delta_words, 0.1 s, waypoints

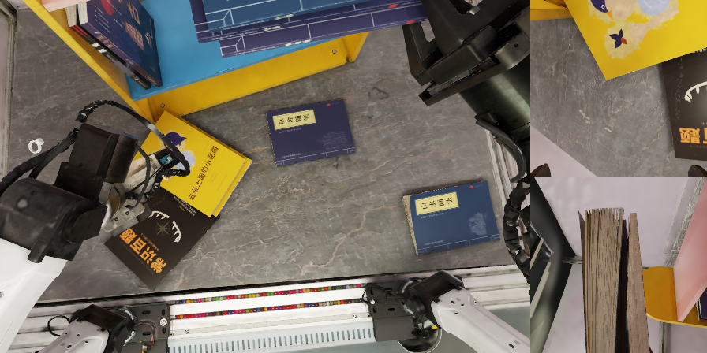R 114 224 196, -64 -15 75, -5 99 15, 21. L -255 578 95, -22 92 32, 48 38 -79, 86. Camera 756, 0 98 18, 100 0 0

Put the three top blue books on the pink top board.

R left 10 away 30 tipaway 0 close 21 L away 1 cw 1 close 1
